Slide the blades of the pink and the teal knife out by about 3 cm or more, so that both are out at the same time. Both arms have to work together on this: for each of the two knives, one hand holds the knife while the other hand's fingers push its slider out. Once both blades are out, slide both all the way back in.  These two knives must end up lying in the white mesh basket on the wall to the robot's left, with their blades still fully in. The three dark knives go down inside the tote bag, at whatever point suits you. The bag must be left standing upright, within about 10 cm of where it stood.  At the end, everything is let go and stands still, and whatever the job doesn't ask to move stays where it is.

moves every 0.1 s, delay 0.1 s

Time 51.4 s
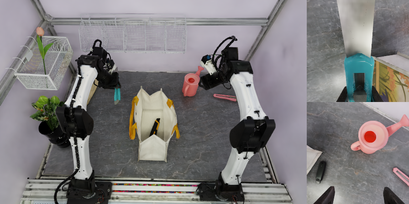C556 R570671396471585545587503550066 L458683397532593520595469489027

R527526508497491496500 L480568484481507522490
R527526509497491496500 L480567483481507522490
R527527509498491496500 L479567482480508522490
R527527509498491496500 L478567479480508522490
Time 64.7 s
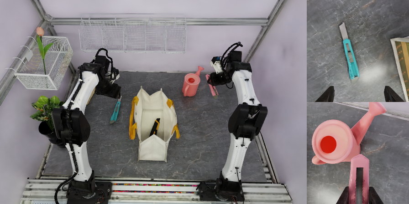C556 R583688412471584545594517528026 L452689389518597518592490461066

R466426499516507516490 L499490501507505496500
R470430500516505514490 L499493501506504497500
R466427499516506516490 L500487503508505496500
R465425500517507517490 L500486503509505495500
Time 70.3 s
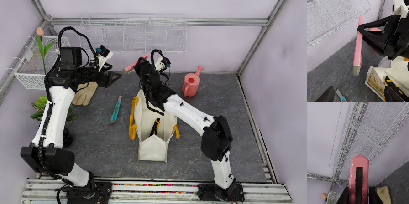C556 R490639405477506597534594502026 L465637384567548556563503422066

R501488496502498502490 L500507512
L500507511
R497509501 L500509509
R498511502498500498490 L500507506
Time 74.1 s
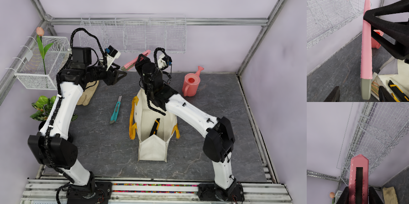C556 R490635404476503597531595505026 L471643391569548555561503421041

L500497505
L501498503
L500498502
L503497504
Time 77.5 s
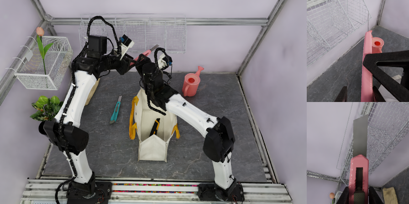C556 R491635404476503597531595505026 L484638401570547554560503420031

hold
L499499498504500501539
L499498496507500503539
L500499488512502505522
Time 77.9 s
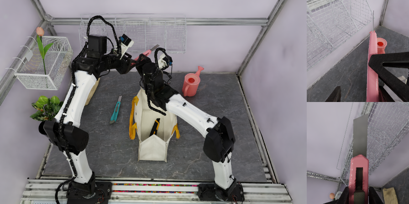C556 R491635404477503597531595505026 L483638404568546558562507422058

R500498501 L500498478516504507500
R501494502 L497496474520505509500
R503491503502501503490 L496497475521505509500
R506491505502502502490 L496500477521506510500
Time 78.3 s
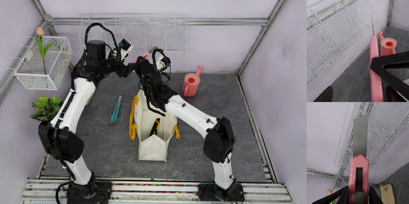C556 R489636402474505596533594504026 L481639402564539566561525425069

R507494506501503501490 L495499478522506510500
R507495505 L494495478524506510500
R506498504 L495492478524505510500
R504502503 L496489481519505507500
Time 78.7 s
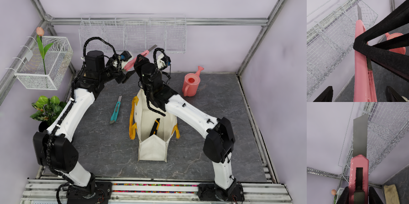C556 R489634402474502596530595506026 L479642399563530572556547431069

R503504503 L496490483519504507500
R503504503 L495493483519504508500
R503504503 L495499482520504509500
R503504503 L496497483522505510500
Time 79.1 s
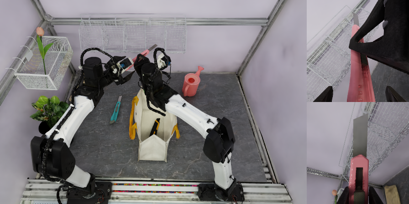C556 R489633402474502597530595506026 L478640398563518576551565443069

R501504502 L497495484523505510500
R500504501 L499494485524505511500
R499505500 L501493485524505511500
R498506500 L503493485524506511500
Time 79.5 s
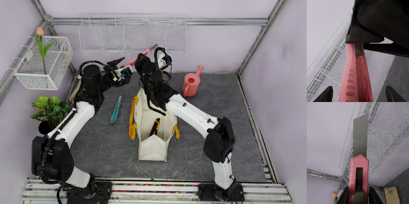C556 R490633403475502597530595506026 L477641398562505578544581460069

R498505500 L503494486524506511500
R498505500 L503497487523506512500
R498504500 L504503489522506512500
R498503500 L505509492521506512500
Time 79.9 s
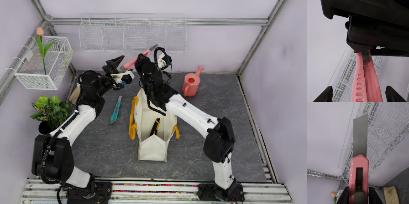C556 R490633403475502597531595505026 L476636397563487576536592485069

R499503500 L505513494519506513500
R499503501 L505513494519505513500
R499503501 L505511492516505511500
R499503500 L505512492512505510500
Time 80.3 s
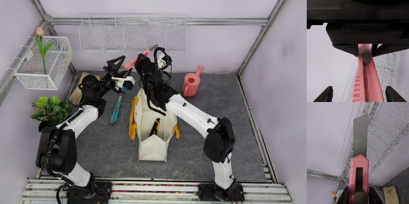C556 R490634403475503597531595505026 L477635397566475570527596509069

R499503500 L504513493505505507500
R499503500 L503515494499504505500
R499503500 L503517495495504504500
R499503501 L503520497492504504500
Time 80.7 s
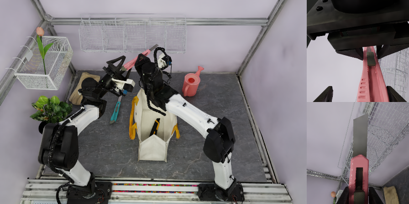C556 R490634403475503597531595505026 L477633396568467566523595523069

R499503501 L503522498491504503500
R499502500 L503522498491504503500
R499503500 L503519499491503503500
R499503501 L502514500492502502500
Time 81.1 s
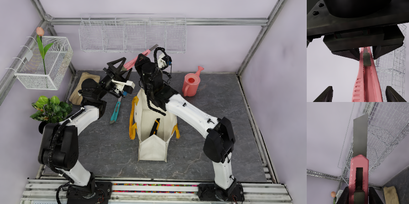C556 R490634403475503597531595505026 L478636395570470565522595521069

R499502501 L501508500494501501500
R499502501 L500503499497500500500
R499502500
L499496498
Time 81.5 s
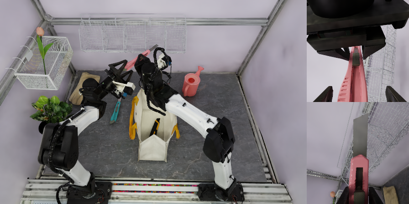C556 R490634403475503597531595505026 L478640395571475565520597515069

L499494498
L500496499
hold
hold
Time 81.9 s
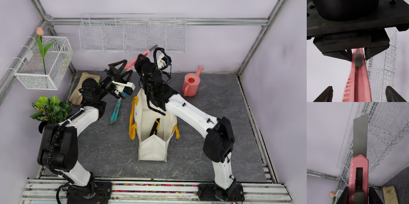C556 R490634403475503597531595505026 L478639395571475565521597515069

hold
L500499501500500500460
L500499501500500500460
L500499501500500500460
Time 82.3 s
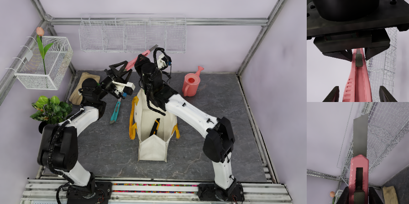C556 R490635403476503597531595505026 L478639395571474565521597515043

L500500500500500500467
L500500501500500500467
L500500501500500500467
hold
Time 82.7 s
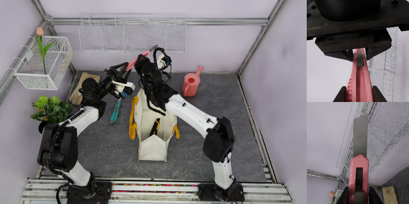C556 R490635403476503597532595505026 L478639395571474565521597515034

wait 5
R500499500501500501540
R500499500501500501540
R500499500500500500533
hold
hold
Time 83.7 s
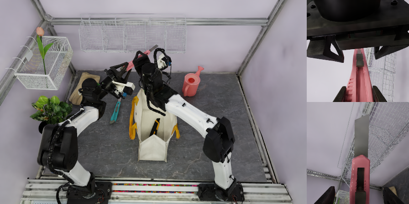C556 R490634403476502597531595506065 L478639395571474565521597515034

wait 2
R502500495
R503499490
R505498486
R507496483
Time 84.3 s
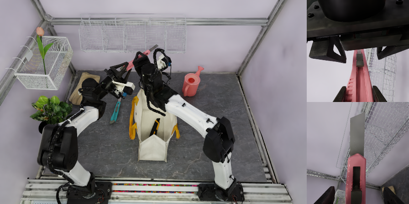C556 R490636403476504597532595504065 L478638395571474565521597516034

R508488479 L498498498493503497490
R509484478503500503500 L496495496486506494490
R510483479503501504500 L495492493481509492490
R510483480503501504500 L495487489478510490490
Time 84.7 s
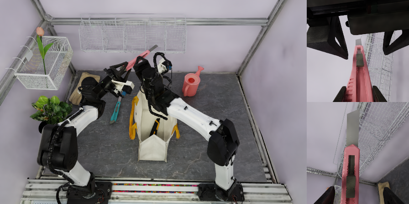C556 R491638398474506596534594503065 L477639396572478566523597508034

R509484481503501504500 L497483485478511489490
R509485480503501504500 L498484485477512489490
R510484481503501505500 L499487486475512489490
R510483481503500506500 L499491486474511489490
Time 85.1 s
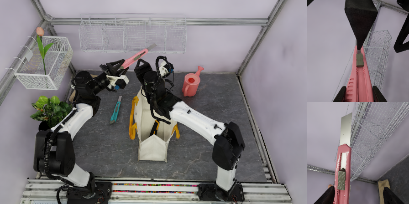C556 R492637393474506596533594504065 L475634394575484564532594486034

R510480481503499508500 L500491485473511489490
R510479481503498509500 L500490484474511489490
R508478482503497510500 L500488484474511489490
R506478482504496510500 L501488483474510489490
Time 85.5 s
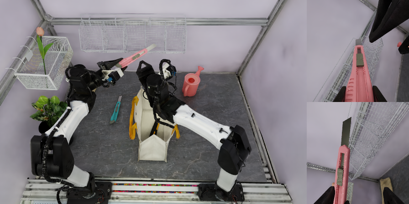C556 R494635389472504596530595505065 L474631392579492561539584461034

R505479482504495511500 L501488482474510489490
R504480482504494510500 L502487481474510488490
R504478482504494510500 L501486481474510488490
R504476482504494510500 L501486481474510489490
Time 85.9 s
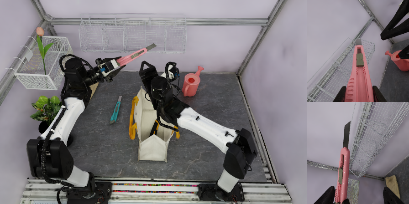C556 R495633385469500595524597507065 L473628390583498556543567440033

R504475482504493511500 L502486481474510489490
R503474481504493511500 L502486481473510489490
R501474485504492511500 L502488481473510489490
R499473489504492511500 L502490482472510489490
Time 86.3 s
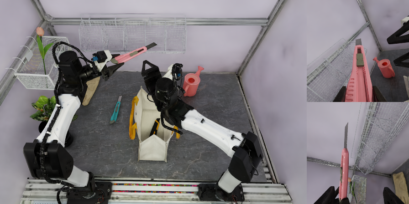C556 R496628382465495594516598511065 L473622387586501551544547424033

R497477495503493509500 L502493484473509490490
R497481500503495507500 L502496487475509491490
R497480502503497506500 L502500490477508492490
R498482502503498506500 L502505493483506495490
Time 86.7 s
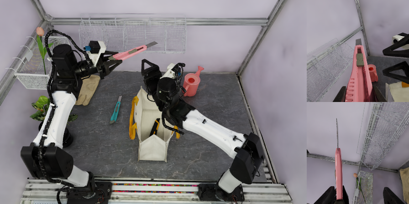C556 R495624380460492591510599513065 L472616383589504545542526413033

R497487505502499504500 L502507495488505497490
R496493508501499503500 L502506496493504498490
R495494510 L501504497496503499490
R497495509 L501504497497503499490
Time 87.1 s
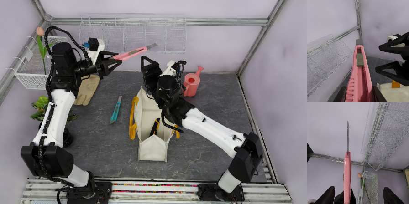C556 R494621381459490591507599514065 L472617382591506542541515410033

R498495506 L501503498498503500490
R499495503 L501503498
R499495502 L501502499
R499497502
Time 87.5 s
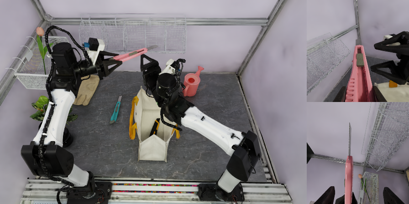C556 R493621383459489591506599515065 L473617382591507540539512409033

R499497502
R499498502
R499499502
hold
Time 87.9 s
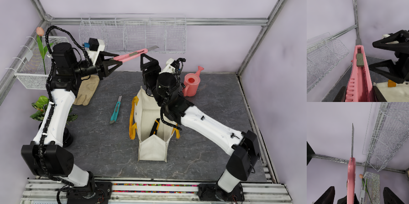C556 R493620383459488591505599515065 L473618382592507539538512408033

hold
hold
hold
hold
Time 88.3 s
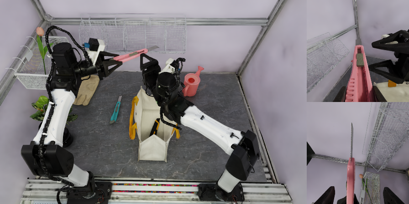C556 R493620383459488590505599515065 L473618381592507539538512408033

R500499504500500501500
R499499508499500502500
R497499517498499504500
R495501523497499505500
R494503521496499504500
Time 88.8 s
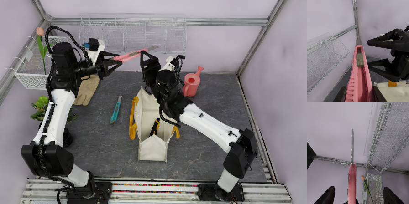C556 R493619387460487591502599515065 L473617381592507539538513408033

R494506516496499503500
R495505507497498501500
R497503502
R499502500
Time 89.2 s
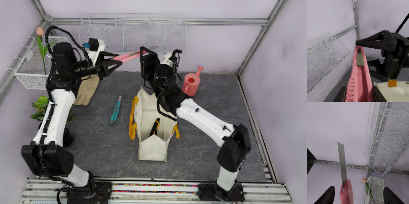C556 R492620392460488591498599513065 L473617381592507539538513408033

hold
R500502500499500500465
R500501500499500500465
R500501500500500500481
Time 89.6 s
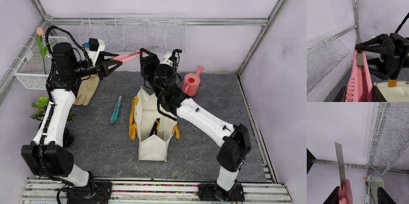C556 R492619392459488590498599512040 L473618381592507539538512408033

R500504500
R500504500
R500504500
R496504498
R493504497
R486504494
R480504492
R473505489
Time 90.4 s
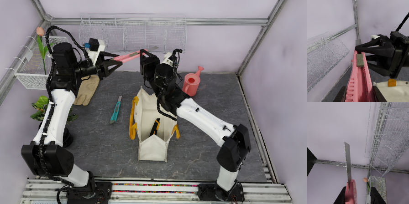C556 R491619392460488591497599512031 L473618382592507539538512408033

R469505486
R469505485
R465505482500498498500 L502499499
R467506482500496497500 L503499498
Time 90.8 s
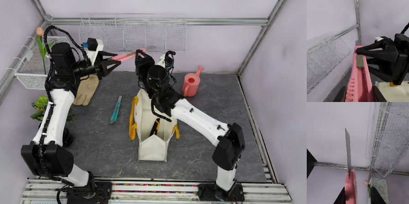C556 R487619391464487592496599512031 L471618382591507541540513409033

R467506482500495496500 L503500498
R470506484500495496500 L503500498
R470506484500495496500 L503500498
R471506484500494496500 L503501497
